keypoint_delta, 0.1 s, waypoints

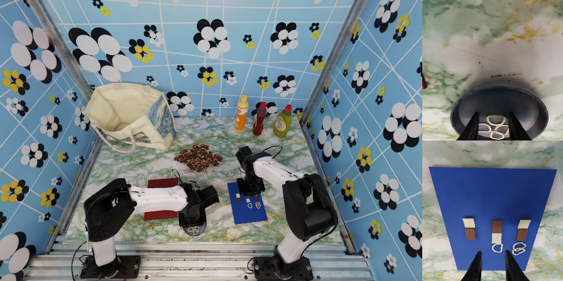R 149 830 385, 0 100 -1, 99 0 12, 25. L -79 871 277, -1 100 -1, 99 1 16, 33. Camera 886, -1 77 63, 100 1 0

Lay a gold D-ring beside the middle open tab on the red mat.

R500500500506501500497501499 L500500500496500500505500501
